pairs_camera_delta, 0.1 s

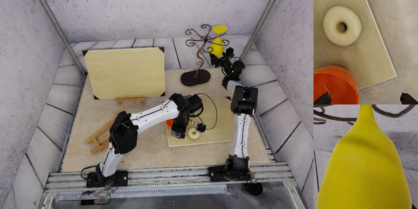R 372 -333 1017, -49 -84 23, 87 -47 14, 74. L 126 129 838, 15 54 83, -32 82 -48, 79. Camera 891, -2 -55 -83

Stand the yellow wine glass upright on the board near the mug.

R: position x=-7 y=+1 z=+8 rotation rx=+0.2 ry=+2.9 rz=-1.9 grip=-5 | L: position x=-38 y=-7 z=-22 rotation rx=-1.3 ry=+0.8 rz=-5.9 grip=+1
